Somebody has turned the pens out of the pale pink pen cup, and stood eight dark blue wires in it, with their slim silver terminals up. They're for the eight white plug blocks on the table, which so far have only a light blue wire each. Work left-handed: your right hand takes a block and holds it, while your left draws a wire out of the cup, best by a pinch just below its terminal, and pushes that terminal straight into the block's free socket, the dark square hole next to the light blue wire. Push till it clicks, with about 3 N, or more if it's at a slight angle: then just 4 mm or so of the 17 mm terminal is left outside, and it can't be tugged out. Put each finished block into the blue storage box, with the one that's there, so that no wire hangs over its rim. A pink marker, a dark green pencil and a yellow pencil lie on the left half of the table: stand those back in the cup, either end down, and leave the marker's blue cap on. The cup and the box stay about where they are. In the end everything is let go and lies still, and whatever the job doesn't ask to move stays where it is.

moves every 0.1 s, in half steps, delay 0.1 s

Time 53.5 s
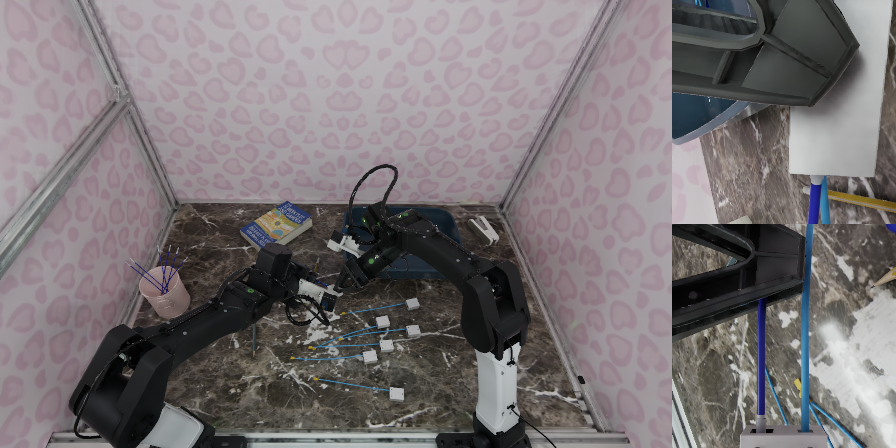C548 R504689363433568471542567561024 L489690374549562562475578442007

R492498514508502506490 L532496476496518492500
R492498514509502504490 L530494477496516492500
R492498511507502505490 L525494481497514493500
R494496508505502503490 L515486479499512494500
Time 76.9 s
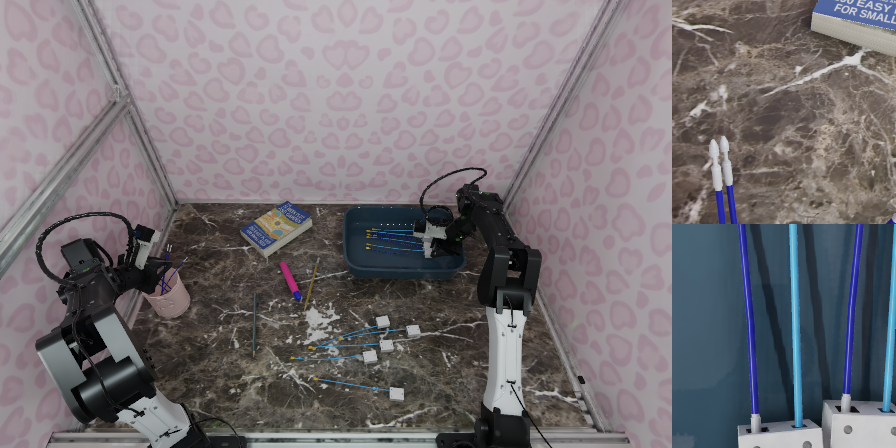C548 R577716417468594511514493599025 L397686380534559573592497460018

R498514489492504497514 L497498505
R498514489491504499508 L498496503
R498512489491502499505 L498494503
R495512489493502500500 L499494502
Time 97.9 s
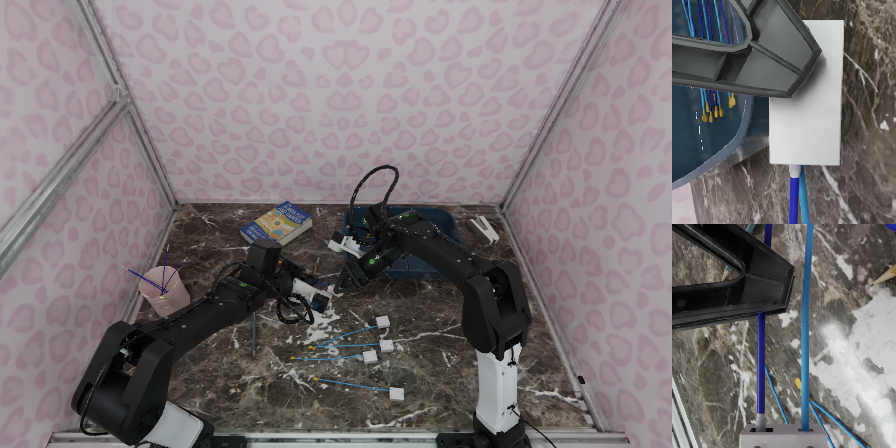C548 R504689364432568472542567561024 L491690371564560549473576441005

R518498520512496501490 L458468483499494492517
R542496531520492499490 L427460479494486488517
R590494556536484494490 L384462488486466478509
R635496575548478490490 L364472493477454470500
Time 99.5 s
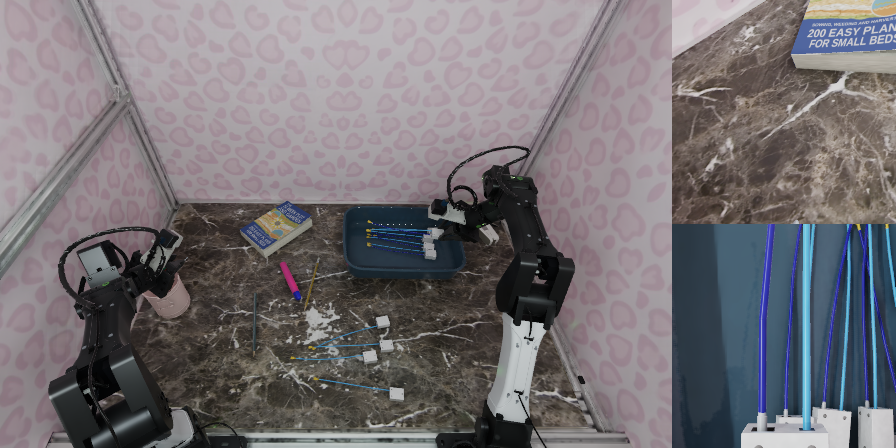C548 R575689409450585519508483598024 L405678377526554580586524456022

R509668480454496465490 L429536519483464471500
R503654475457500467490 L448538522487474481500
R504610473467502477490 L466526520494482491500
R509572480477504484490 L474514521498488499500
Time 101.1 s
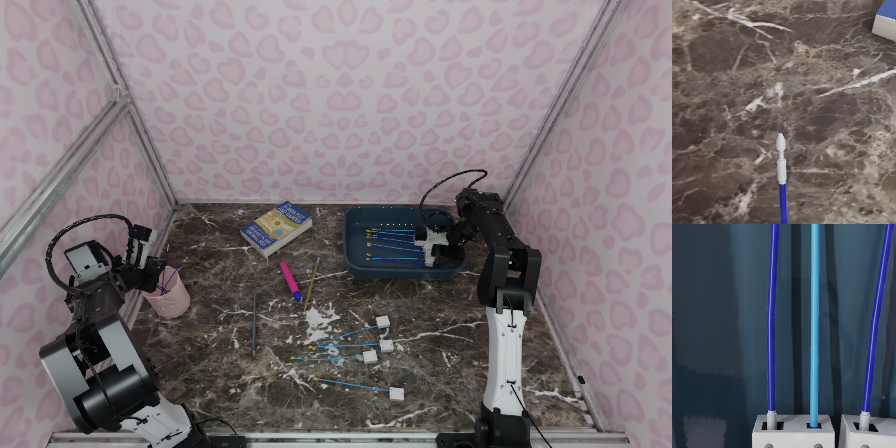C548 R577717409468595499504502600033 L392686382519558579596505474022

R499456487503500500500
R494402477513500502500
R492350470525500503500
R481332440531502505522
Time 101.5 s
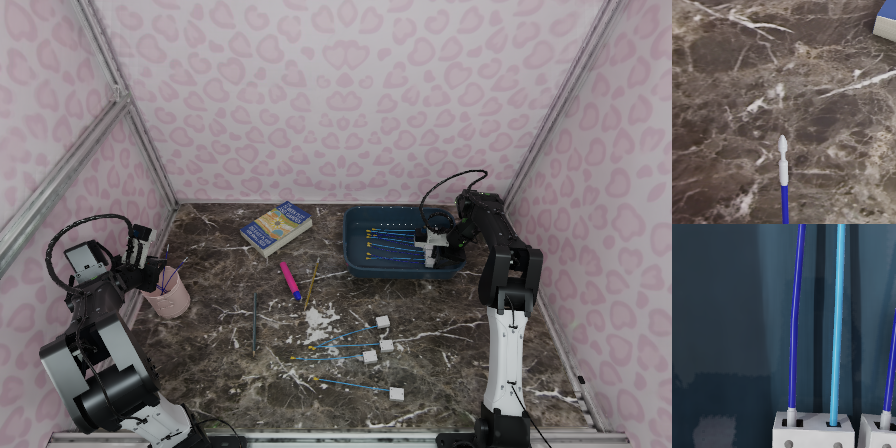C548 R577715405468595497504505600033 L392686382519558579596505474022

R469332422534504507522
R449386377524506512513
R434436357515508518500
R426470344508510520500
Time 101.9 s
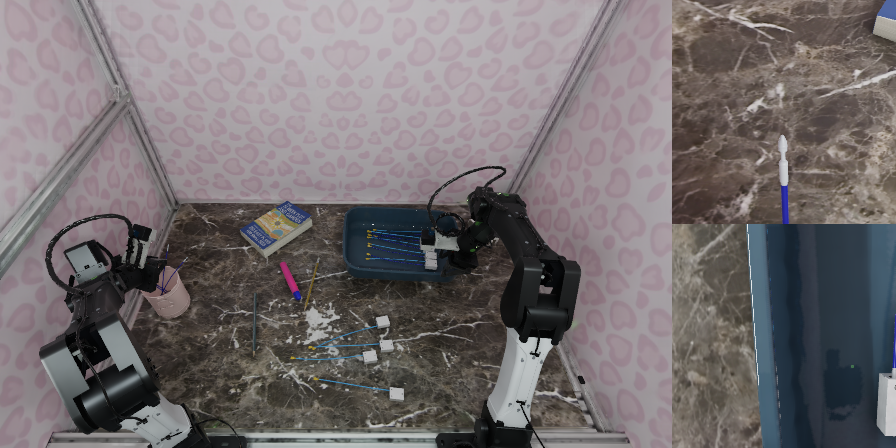C548 R573697385467594502507500600054 L392686382519558579596505474022

R424476350511512520500
R424480354517512521500
R424486354518512523500
R425504355520512521500
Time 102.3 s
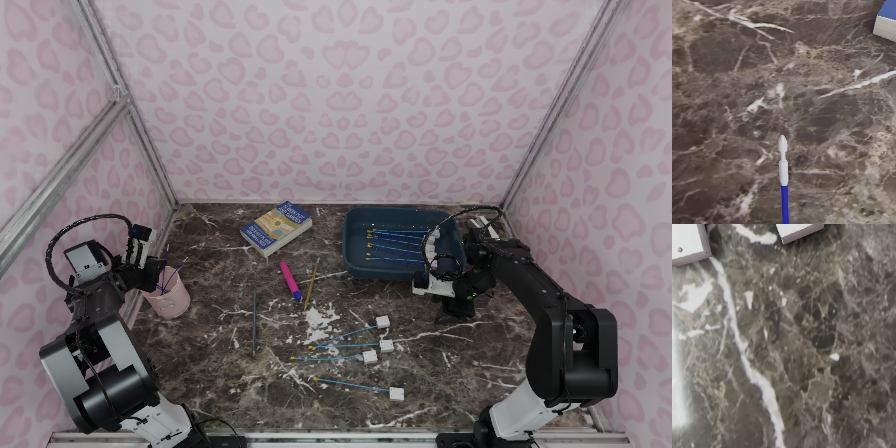C548 R563699352462593497511507599055 L392686382519558579596505474022

R426516358520512521500
R427526366520514521500
R429528375520516521500
R442516416518516520500
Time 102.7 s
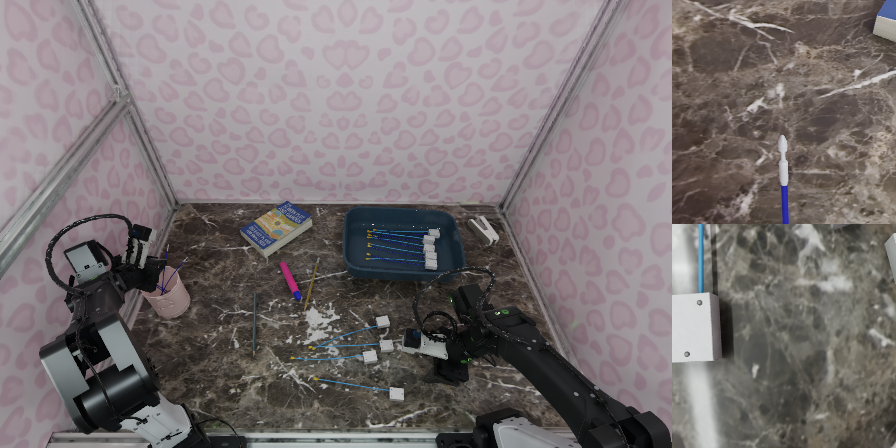C548 R553706321458591500512505599055 L392686382519558579596505474022

R456506455515518518500
R470490501512522514500
R478484521514518512500
R481476531515512513500
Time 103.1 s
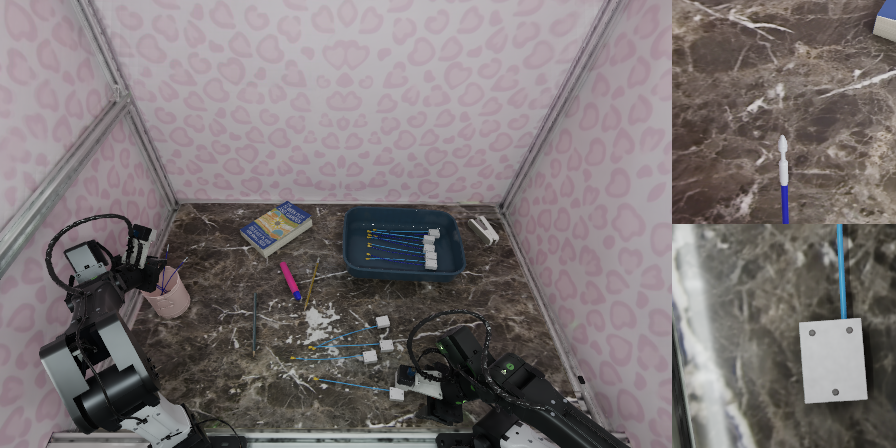C548 R549711308455589503515504599055 L392686382519558579596505474022

R482476529515508513500
R482476526515504513500
R482476526516502511500
R484480523515500510500
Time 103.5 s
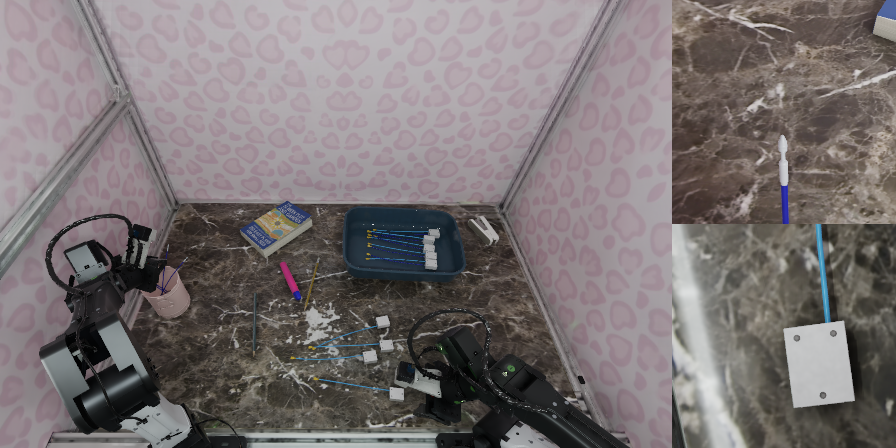C548 R548710310454589506519503598055 L392686382519558579596505474022

R490486515510498507500
R491490509507498505500
R495492504
R496494502
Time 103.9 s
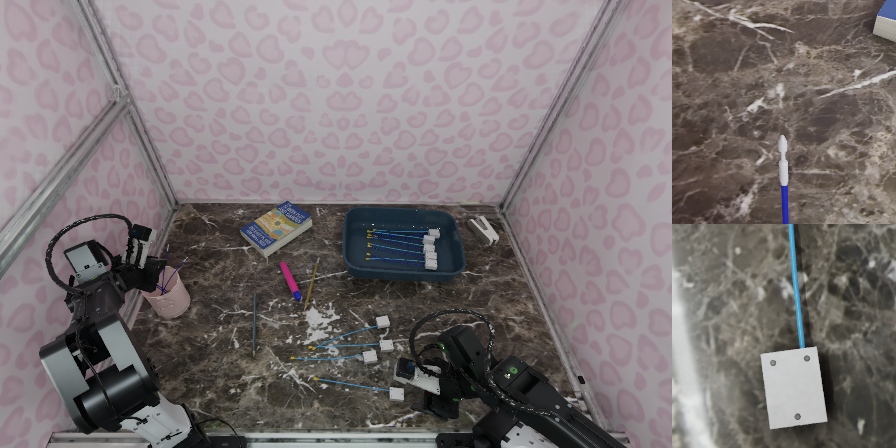C548 R547709312452587510520499598055 L392686382519558579596505474022

R499496502
hold
hold
hold
hold
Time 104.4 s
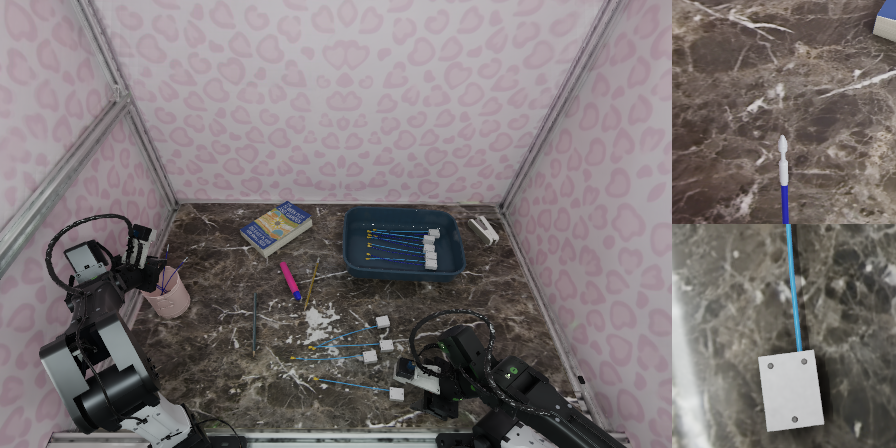C548 R546708312451587511520499598055 L392686382519558579596505474022

hold
hold
hold
hold
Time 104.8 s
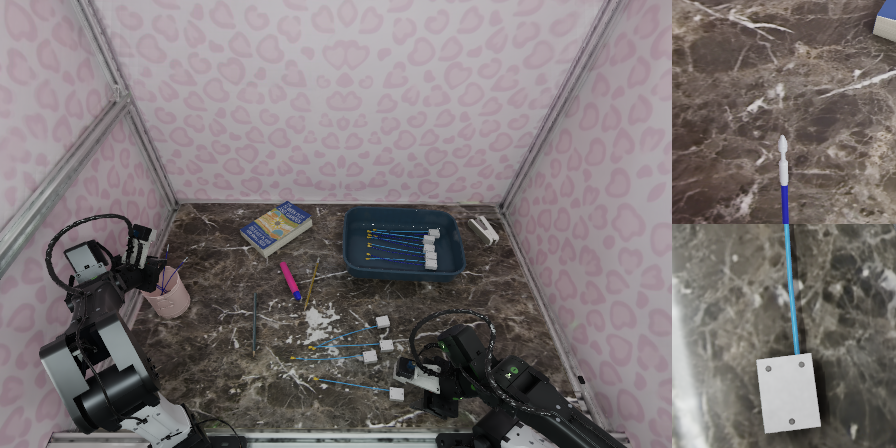C548 R546708312451587511519498598055 L392686382519558579596505474022

R488504504502496504500 L502486514504504501500
R475508512504492508500 L502474528510506500500
R467526516503486507500 L505478538509506497500
R464546514502480504500 L509494540506506495500
R471560507500480500500 L509524528497504491500
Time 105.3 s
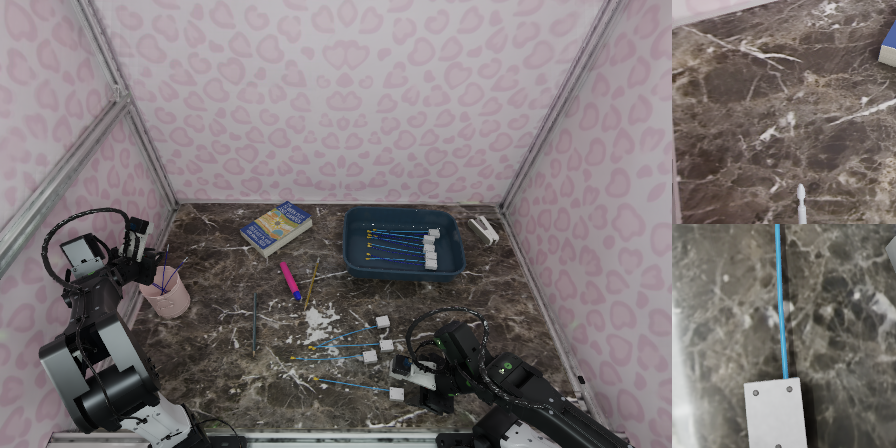C548 R543710315450586509515498599055 L392680386519554582596508472022

R476560503502482501500 L504542515492500490500
R483544500503488502500 L501550506488498489500
R491532496502492504500 L499554504488498489500
R493518495 L500556503487498491500
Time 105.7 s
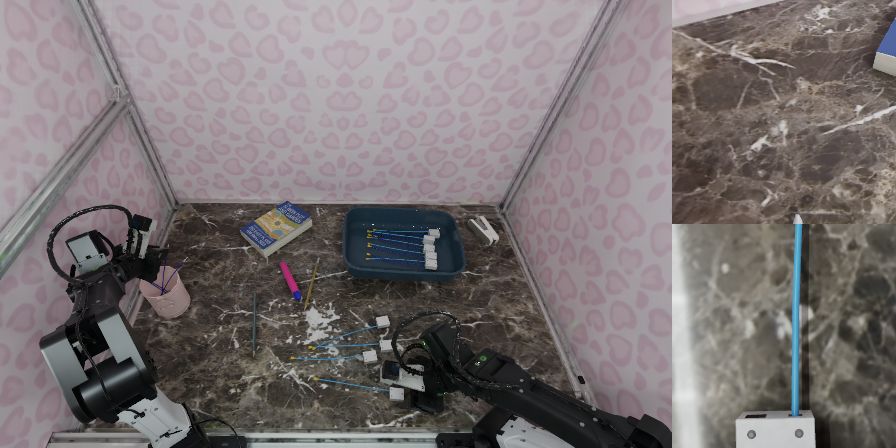C548 R541718315452587504509500600055 L392683388521555581596505472022

R497512493 L500556500487498491500
R500510493 L503544500490500493500
R502512490 L501536498492500494500
R504512488 L501532498492500494500
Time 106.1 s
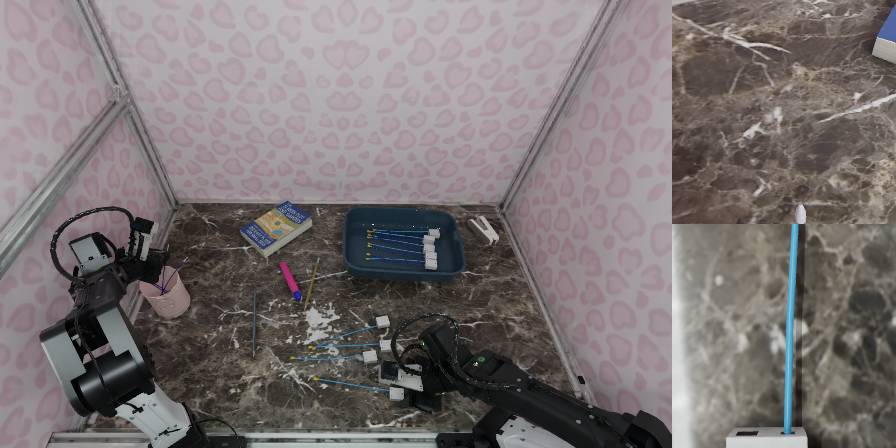C548 R540718316450586505508498600055 L392687388522557579596502472022

R504512488 L501530498492500494500
R504510488 L502530497493500495500
R502506494 L501528498493500495500
L501524498493500495500
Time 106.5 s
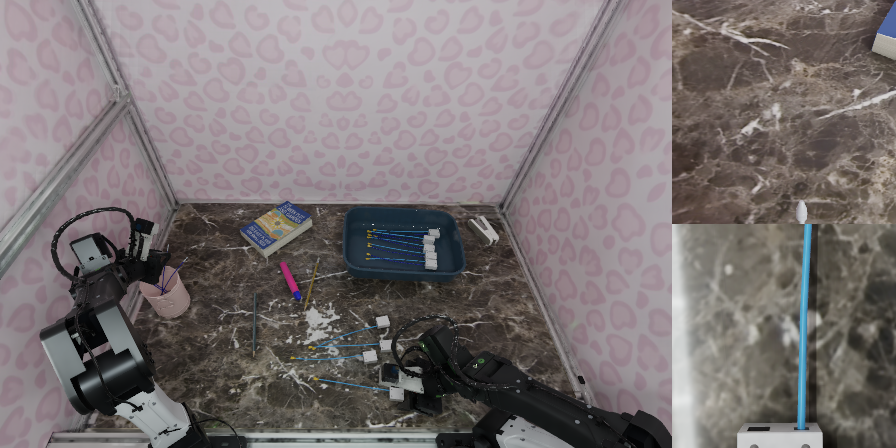C548 R541720314450587504507499600055 L392688388523558579596501472022

L502518497
L502510497
L502504497
L501502498
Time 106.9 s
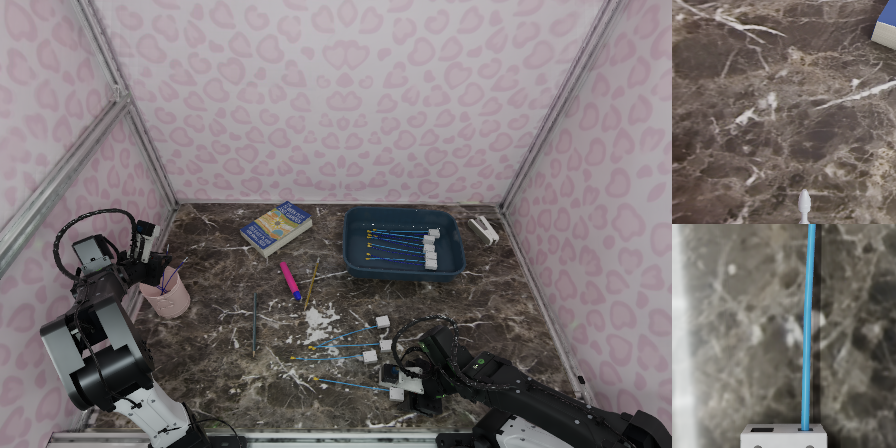C548 R541720314450587504507500600055 L392690388524559577596498472022

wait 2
R500500500501500498460 L501502498500500500478
R500500500501500498460 L501502498500500500478
R500500500501500498475 L501502498500500500492
R502500501501502498489
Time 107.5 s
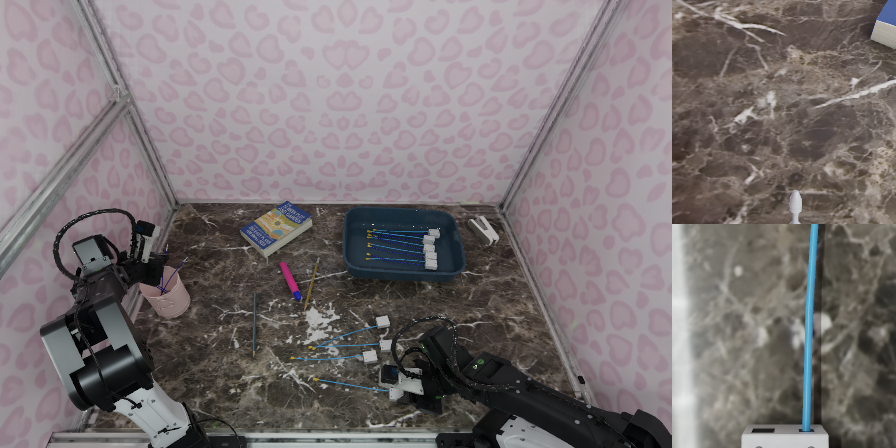C548 R540720314450587503506500600024 L392691388524559577596498472001

R503500502501502498489
R503500502501502498489
R503488502 L503488502
R503474502 L504474505
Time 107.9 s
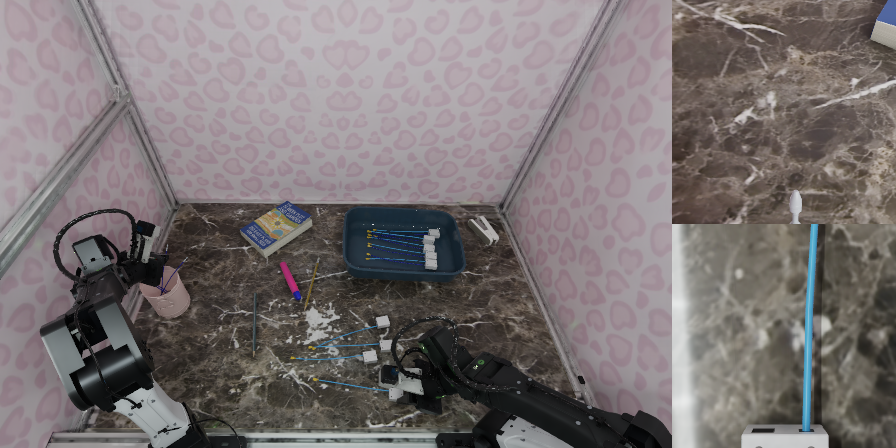C548 R540720314450586504506499600024 L392691388524559577596498472001

R497448508496504499490 L511440530
R490424518494506501490 L516406550
R477420533486510502490 L516368565504500505499
R471430538476512503490 L512364560
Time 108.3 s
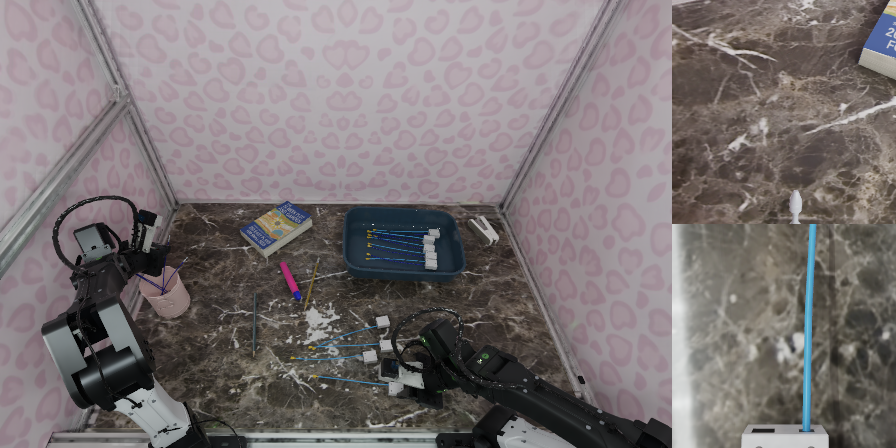C548 R539712316449586505507498600024 L395681393525558577595499469001

R461450553465518505490 L520382531498504506499
R449460562459520506490 L529400508499512509499
R440458573459524510490 L561438482503526519499
R433452578458524515490 L589462467511540530499
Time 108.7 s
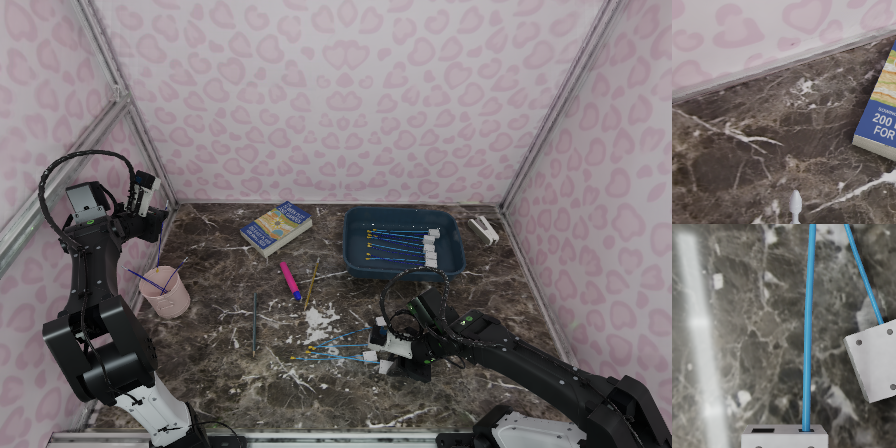C548 R532705326450586497516513598024 L398661400526555579594506465001

R432452580458526515490 L628486453520554541499
R433454578455526515490 L649492443532564549499
R434456574454526514490 L657496443540570555499
R435456572452526513490 L651498452546572556499
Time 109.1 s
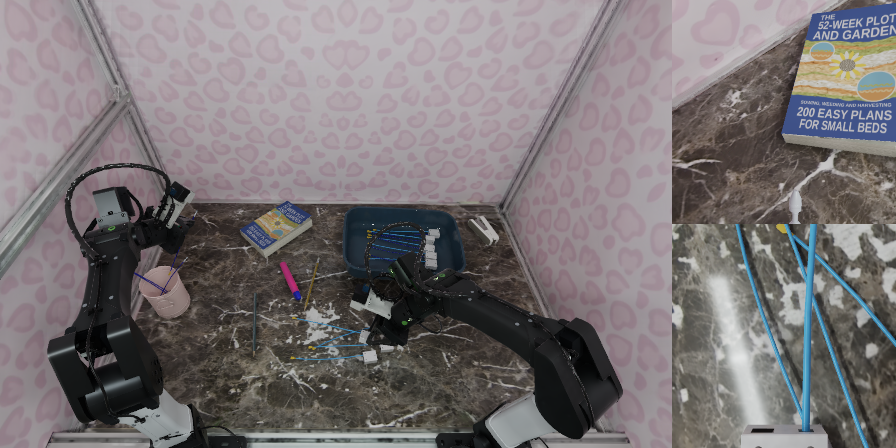C548 R521699341444582489526530591024 L419663392538557573579522443001

R437456573452526513490 L646508458550572557499
R438456571449526513490 L644520461550572557499
R443460568450526512490 L642534460552570555499
R447462563450526512490 L637540464552568555499
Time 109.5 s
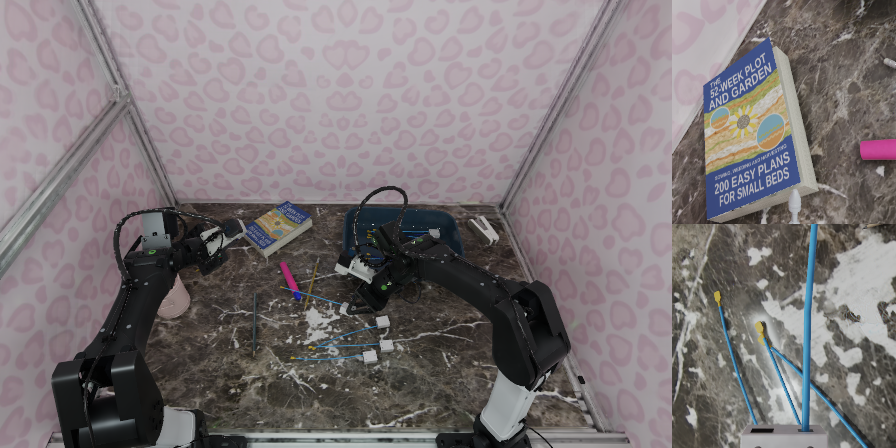C548 R510693356438576482535548580024 L446669383553555565543548424001

R460470543457520509490 L632548465553566554499
R473478528464516506490 L629550468554564555499
R489486509473510503490 L620546479552554548499
R497492500479506502490 L613544488546546542499
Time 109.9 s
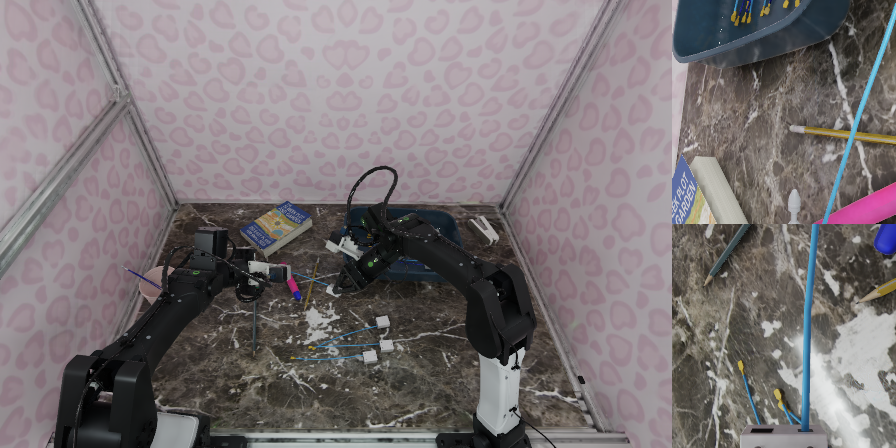C548 R503689365433571477540561569024 L470681373563558552499568426001

R501496498486504502490 L591534510537528531499
R502498501488502504490 L576532521527516521499
R500500503491502503490 L544514524521504512499
R500500503492502504490 L524500522515498506499
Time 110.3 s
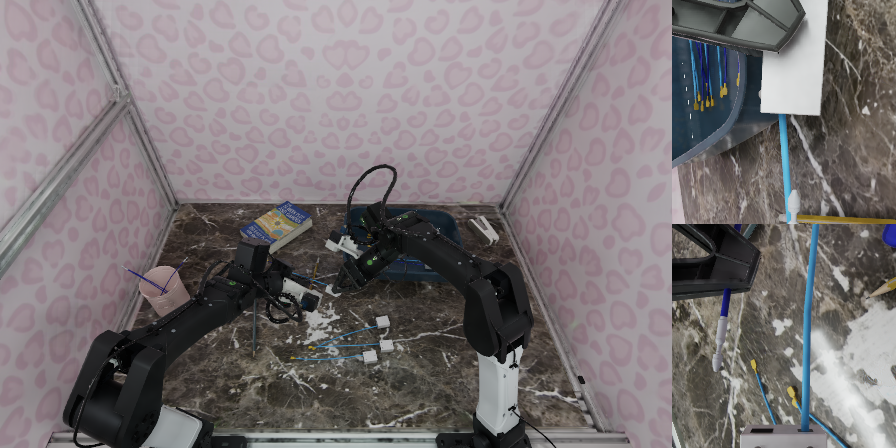C548 R503688364433570474541564565024 L487689370564561547474575439001

R500500503493502503490 L506488519513496502499
L499490516510496502499
L499492512506496502499
L499494509506496502499
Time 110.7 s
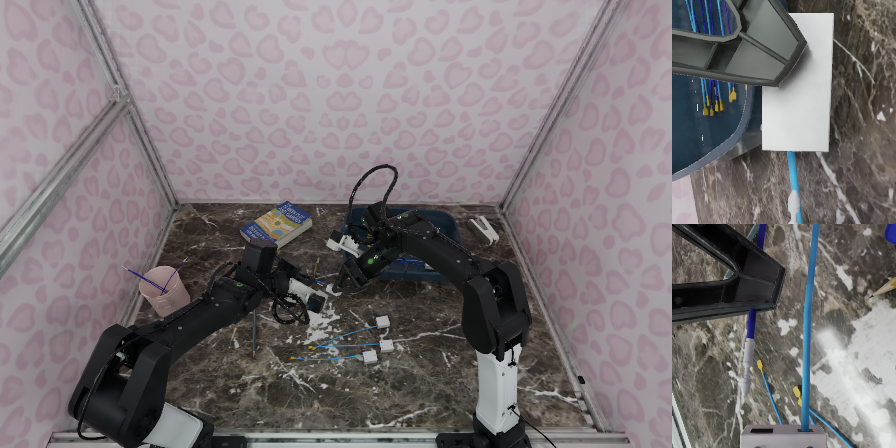C548 R503688364432568473541566562024 L489689371564560549473577442001

L500496507
L500494507
L500494507
L499494504
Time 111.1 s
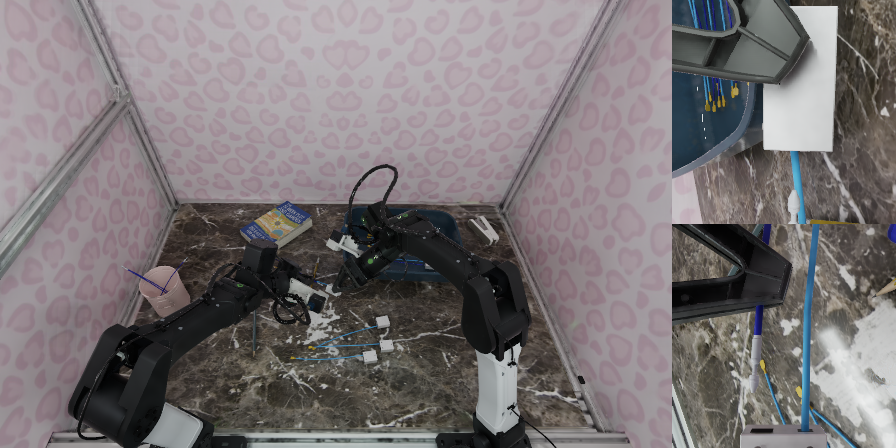C548 R503688364432568472541567562024 L489689372563559551473577443001

L500496503
hold
hold
hold
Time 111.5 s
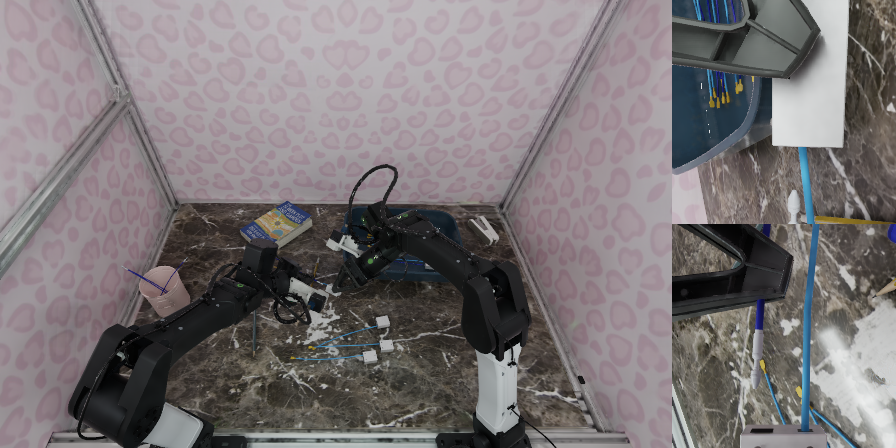C548 R503688364432568472541567562024 L489689372562559552473578443001

hold
L504500498502494504499
L506500495504488508499
L507500493503488507499
L502496494502490504499
L497492500502492501499
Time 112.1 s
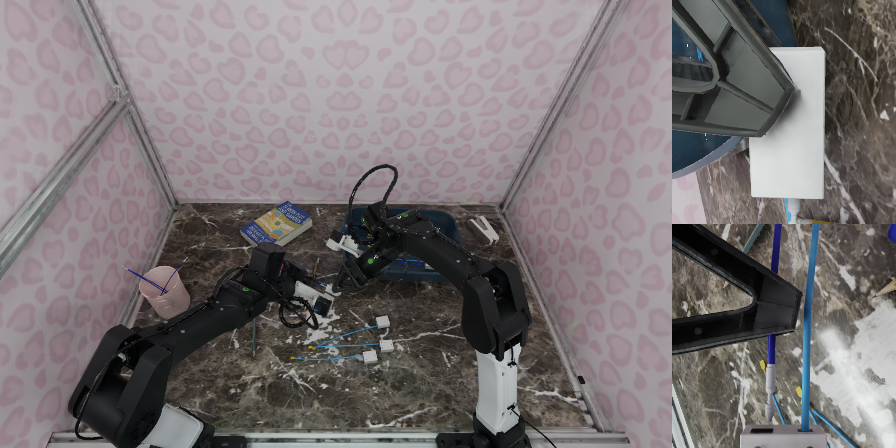C548 R503688364432568472541567562024 L491690371559561553471578444001

L497492500500494500499
L498494499
L498494499
L498492499
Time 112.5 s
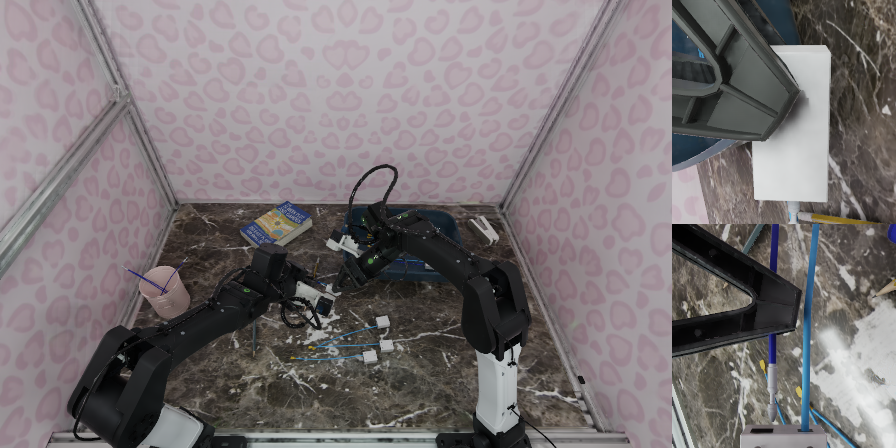C548 R503688364432568473541567562024 L491690371557561555472578443001

L498492499
L498492499
L498494499
L498496499
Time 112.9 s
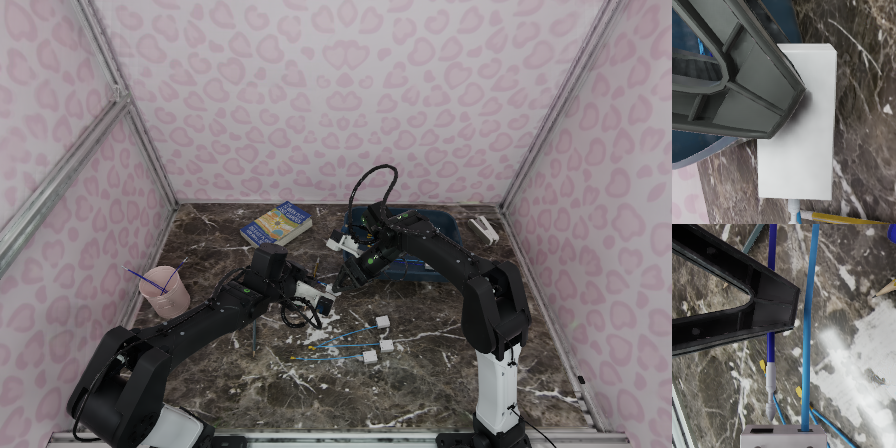C548 R503688364432568473541567562024 L491689371557561555473578443001

hold
hold
hold
hold
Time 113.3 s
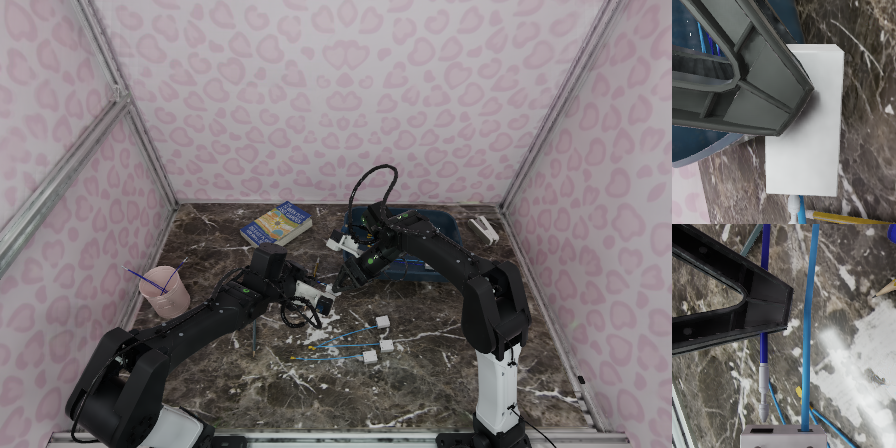C548 R503688364432568473541567562024 L491689371557561555473578443001

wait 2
L501498498
L504498498
L505498496
L508498496
L509498494
L511498495
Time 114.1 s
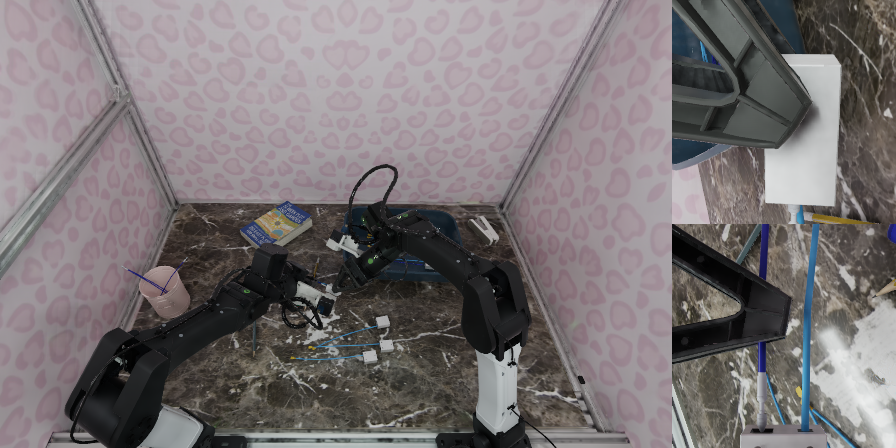C548 R503688364432568473541567562024 L492689370557561555473578443001

R497498505503498502490 L514498490500502497499
R491494509507498505490 L518496488500504497499
R482488519513498509490 L530494477497512493499
R471482528520498514490 L543492466497520491499
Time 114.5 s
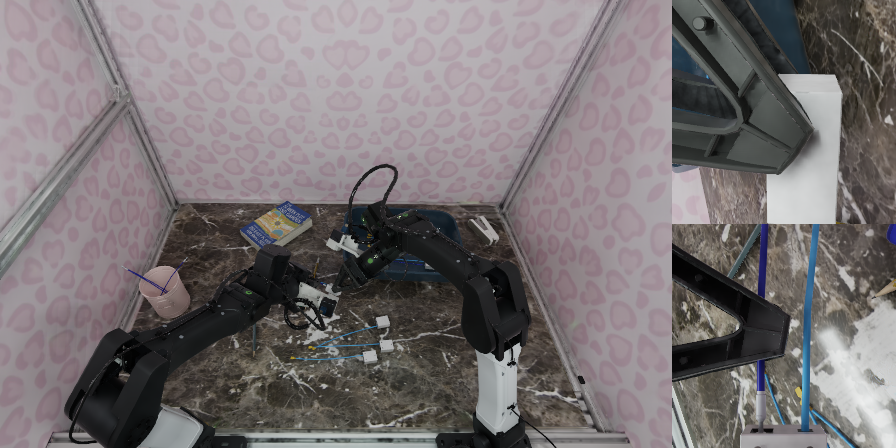C548 R503688364432568473541567562024 L493689370557561556473578443001

R473482528520498514490 L540494467497520491499
R475482529520498514490 L536494469497520491499
R492494514508500506490 L515502486498508496499
R504502501500500500490 L498504499499500502499
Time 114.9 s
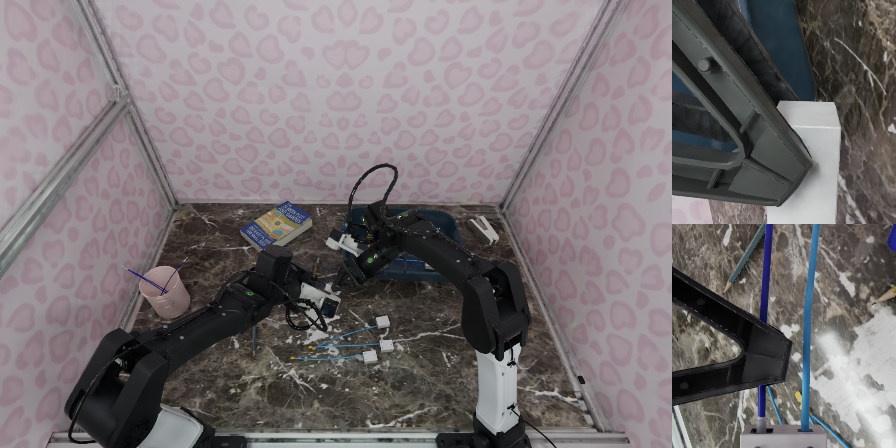C548 R503688365431567473540566563024 L494688370558560556473578444001

R506502499498500499490 L491506503499496502499
R503504495 L484506509500494503499
R503504495 L483506510500494503499
R503504495 L484508509500494503499
R503504495 L485508507500494503499
R503504495 L487506505500494503499
R503504495 L488506506500494503499
R503502495 L488506506
R503504495 L488506506
R503504495 L489506505
R502504497 L489506505
R502502497 L491506503
L492504504
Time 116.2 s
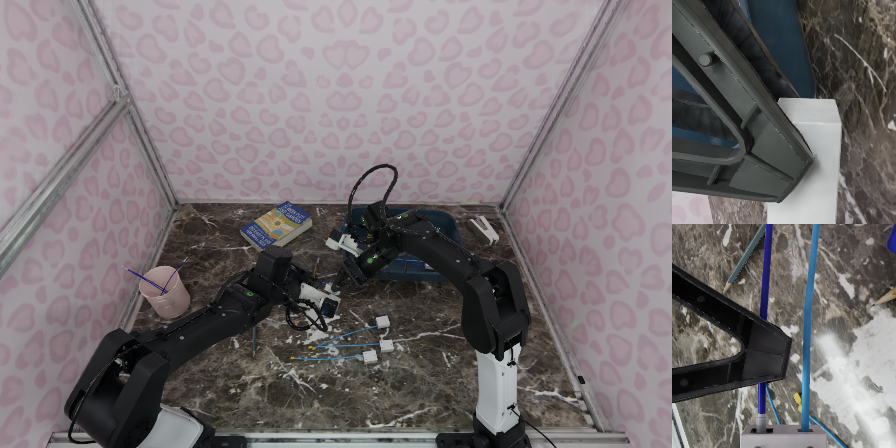C548 R503688365431567473540566564024 L494688370557560556474578444001

L492504504
L492504504
L492504504
L493504503
R502500497 L493504503
R502500497 L493504503
R502500497 L493504503
R502500497 L493504503
R502500497 L494504501499498502514
R502500497 L494504501499498502507
L497504500
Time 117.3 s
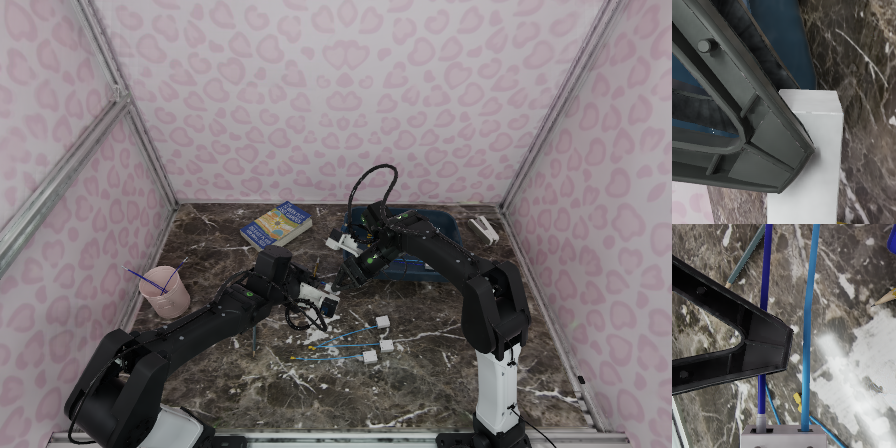C548 R503688364431567473540567563024 L491689371554561558474578443006

R497498505 L522496489500510497500
R493496507506500502490 L529490486499514494500
R491496509506500502490 L528490488499512494500
R491496509506500502490 L525490488501512496500
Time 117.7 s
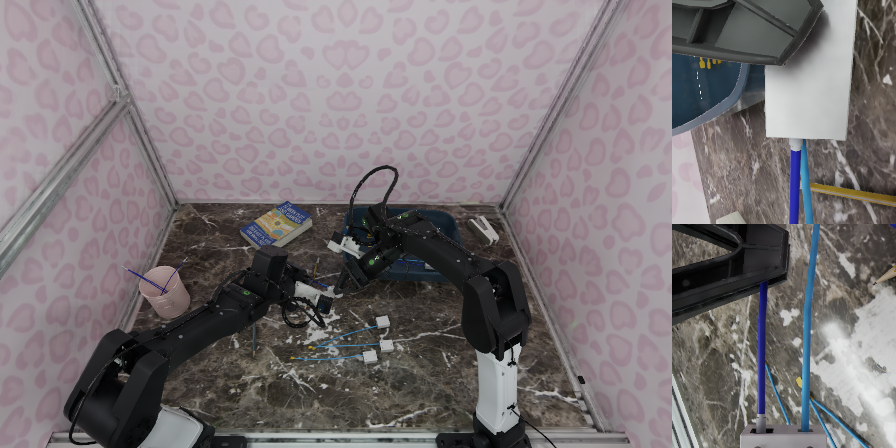C548 R504689363433568471542567561024 L489690372551562560475577441005

R494496508505500503490 L512482486501508496500
R495494507 L498476486502506497500
R515494518510498502490 L460464480500498493520
R534494528516494499490 L427456476496490488520
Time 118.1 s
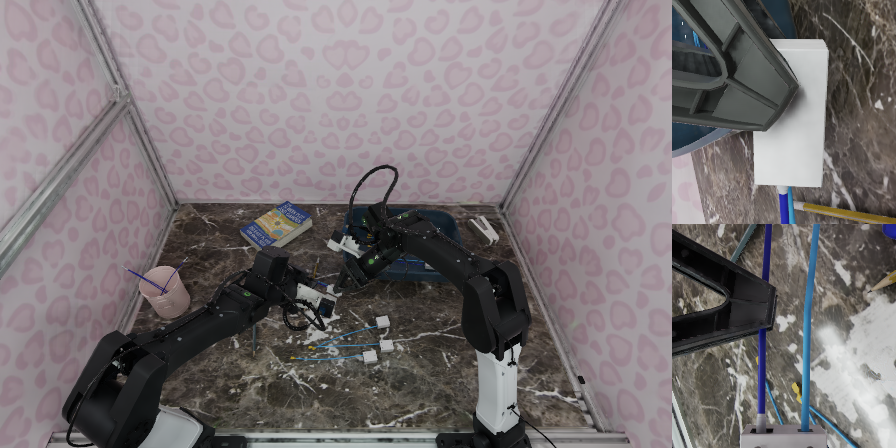C548 R504689364432568472541566562024 L490689369554562557474577442010

R576490555532488496490 L383462479489478478511
R613486579545482492490 L355480484479470471500
R635492589551476489490 L340496488470464462500
R643500585552470485490 L340502488466464454500
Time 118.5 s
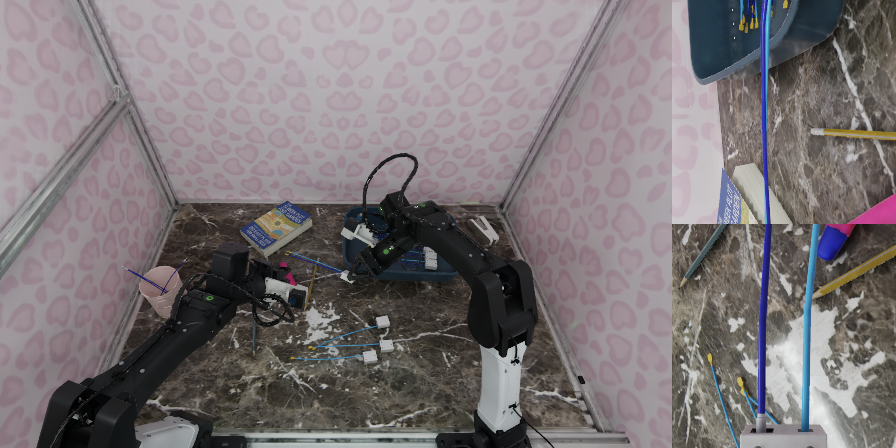C548 R515686375433572484540554574024 L471680369552556564491579439025

R642506577551466482490 L341502487465464449500
R638508572550464481490 L347500486467466446500
R637504573551464482490 L351498486468466444500
R637502573551464482490 L353492495471468443500
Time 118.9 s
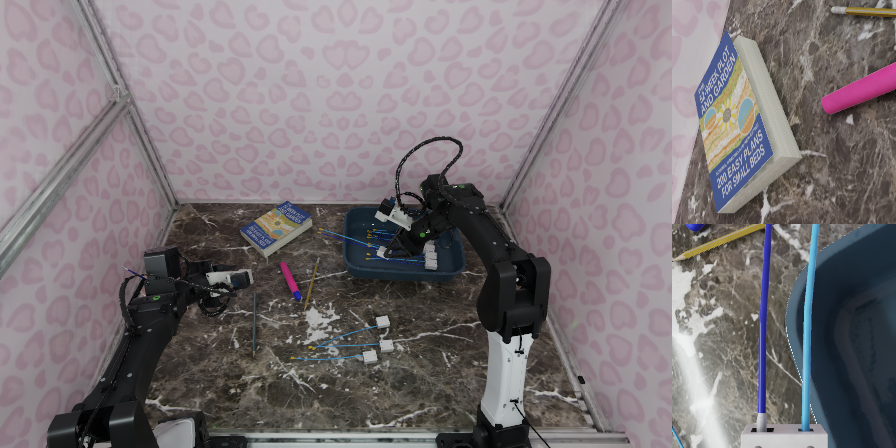C548 R538684392439579500534526590024 L440679370546554570526567431025

R626514568544466482490 L356496497474470446500
R614528560538468480490 L360504498476470447500
R582564540517472475490 L386518499480476452500
R559592524502476470490 L408528502484480460500
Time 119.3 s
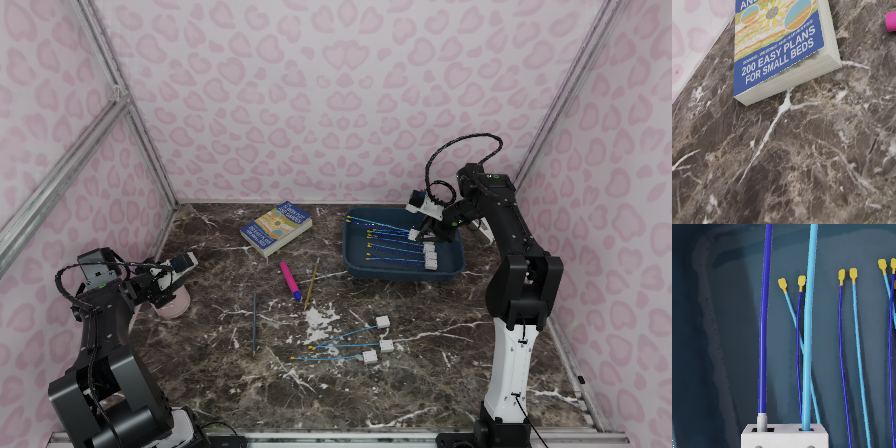C548 R560684406445583515525499597024 L412680371543552574557548433025

R530624506485482465490 L447532509489488470500
R515644493473488462490 L470530515493492478500
R505640486471492465490 L490520518498496486500
R499630487473494469490 L496512517500498490500
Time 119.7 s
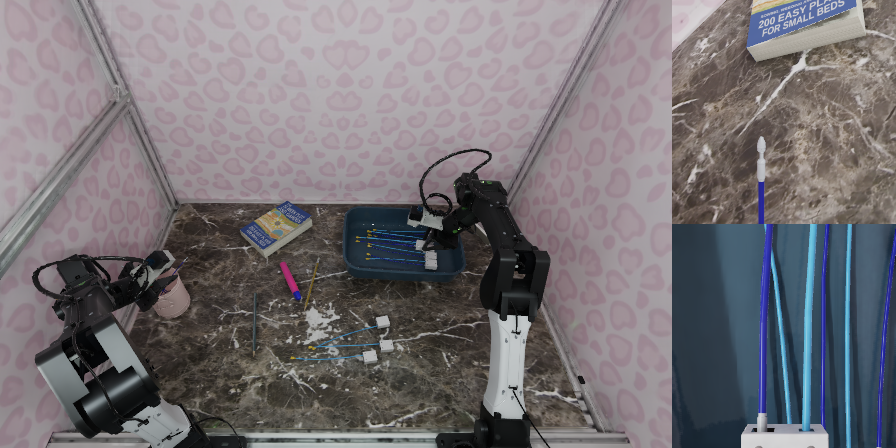C548 R566702409458591507517501598024 L403686373544551574567535435025

R501590491483498479490 L499504512502500494500
R505554493490500486490 L498504506500500493500
R505526493495502494490 L500504503500500493500
R500516490493502495490 L502504501499500494500
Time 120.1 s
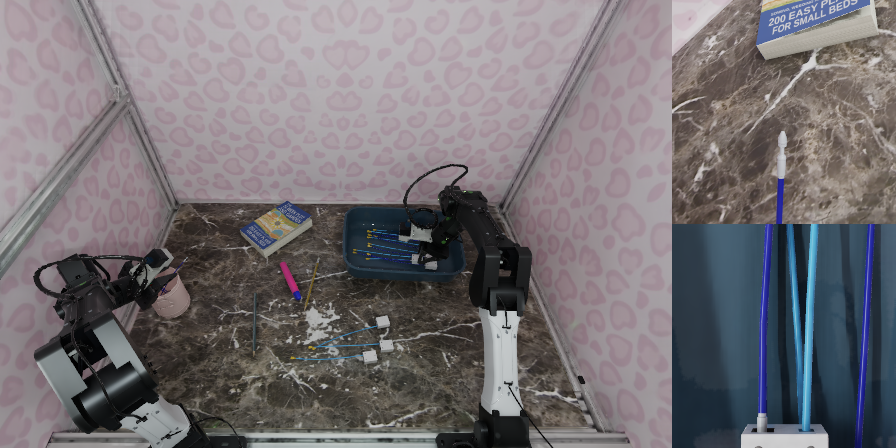C548 R566715409468595500515505599024 L401686374543550575569536437025

R498514486492502497490 L502504501499500494500
R498512486491502499490 L502506501497500493500
R496512485491502499514 L503506500497500493500
R496510485491500499509 L503504500
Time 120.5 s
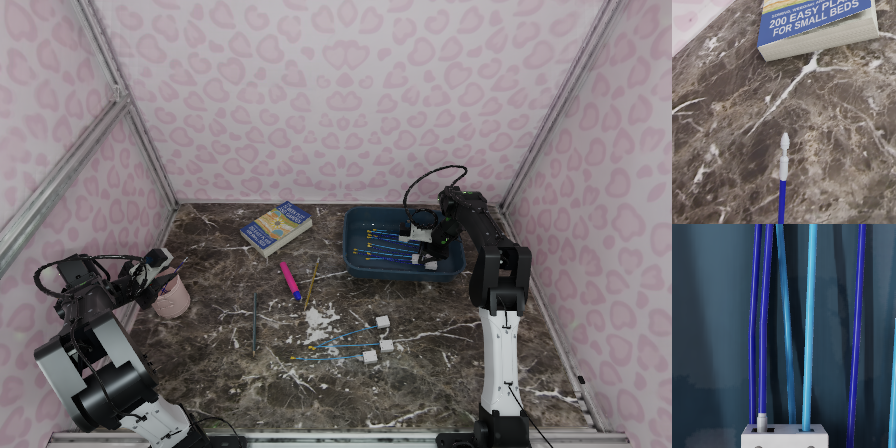C548 R566715409469595501516505599025 L401686374544550575569535437025

R496510485491500499506
R496510485493500500500
R496510488493500500500
R499508492
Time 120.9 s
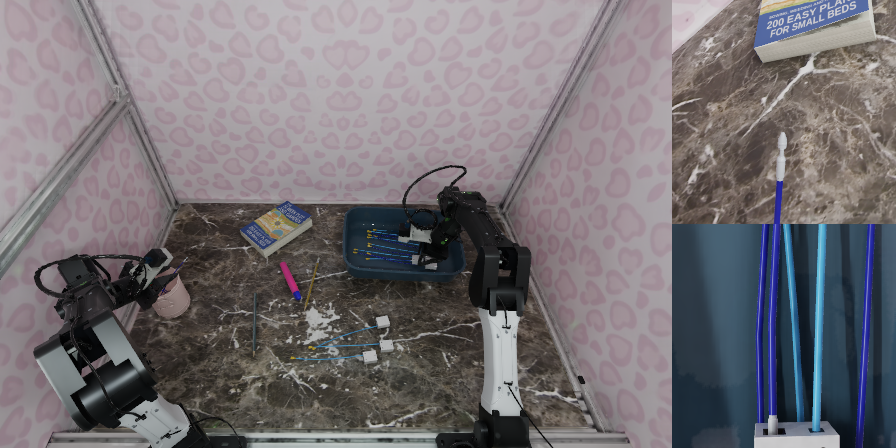C548 R566716408469595499516506599033 L402686374544550575570533436025

R500504497
R500478500504500501500
R499452504510500502500
R501398506520500502500
